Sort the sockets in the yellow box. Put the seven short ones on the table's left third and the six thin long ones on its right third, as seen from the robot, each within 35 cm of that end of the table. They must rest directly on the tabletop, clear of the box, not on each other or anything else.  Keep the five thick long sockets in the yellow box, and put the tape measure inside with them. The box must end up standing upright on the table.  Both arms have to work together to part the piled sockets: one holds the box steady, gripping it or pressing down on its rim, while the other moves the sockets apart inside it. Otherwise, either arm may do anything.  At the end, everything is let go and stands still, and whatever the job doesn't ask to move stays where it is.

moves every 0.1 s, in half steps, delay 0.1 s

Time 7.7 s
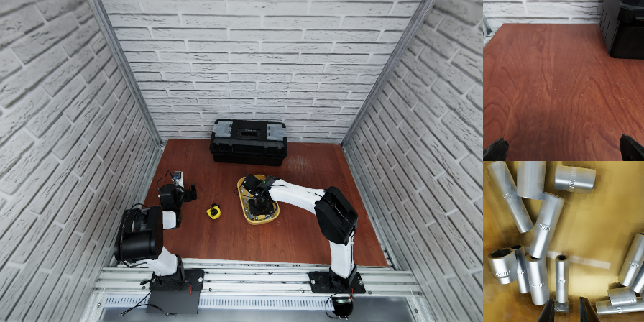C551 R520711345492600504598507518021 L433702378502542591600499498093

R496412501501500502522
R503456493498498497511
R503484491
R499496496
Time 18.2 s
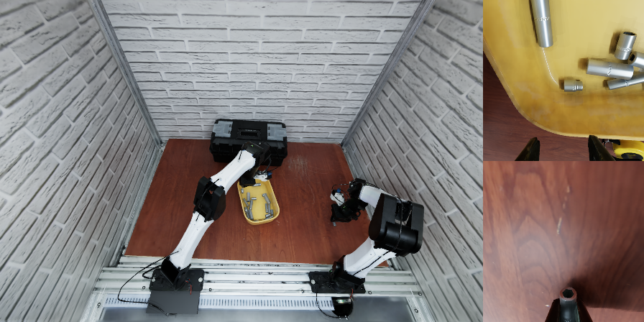C551 R609721340482598499598518498011 L504700378479597513507514401042

hold
R501500502500500500504
hold
hold
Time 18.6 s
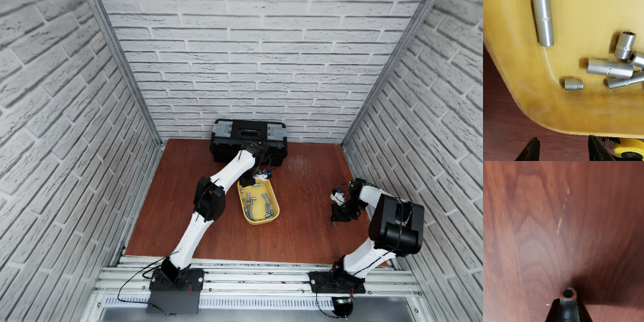C551 R609720340482598499598518499011 L504699378480597513507515401042

R500500500500500500514 L503516501500496500490
R500500500500500500514 L506532498500492500490
R500500500500500500510 L506560498498490501494
L508582497500490500500
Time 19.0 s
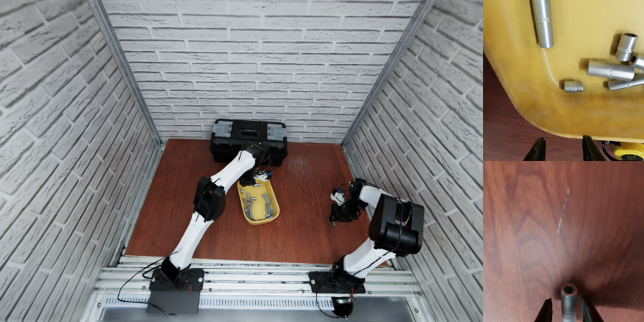C551 R609720340482598499598518499024 L504701378479597512508514401033

L510580500502492499500
L512570504503496498500
L517546510507496496500
L514538510507498496500
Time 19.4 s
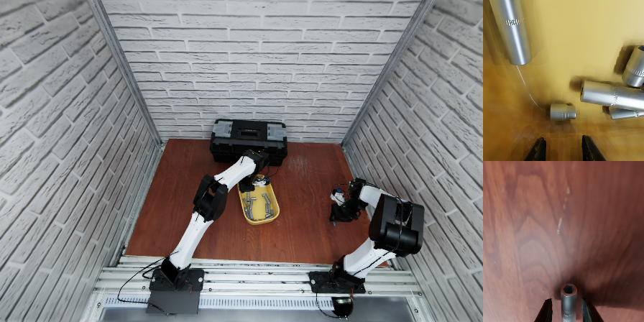C551 R609720340482598499598518499024 L503712377477597510510512401032

L511534505
L508536502
L506530501
L504530499
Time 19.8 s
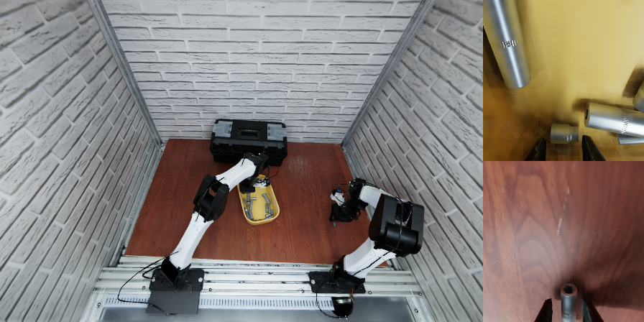C551 R609720340482598499598518499024 L504717377479597512510514402032

L503526498
L503522498
L501518497
L501516497
